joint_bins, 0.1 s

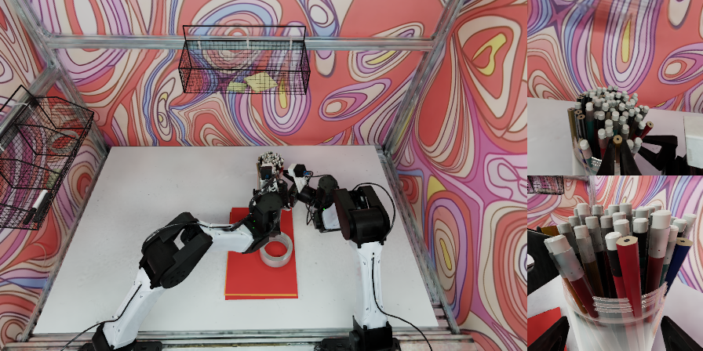R joints 8 136 63 71 -51 1, 498 -108 98, 53 85 -1, 85 -53 -2, 84. L joints -53 134 85 49 -47 -10, 467 -88 168, 100 -7 -1, -7 -98 16, 4. Camera -131 -46 894, 63 -2 -77, -2 -100 1

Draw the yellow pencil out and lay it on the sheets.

128 128 128 129 126 128 217 128 127 128 127 128 128 0
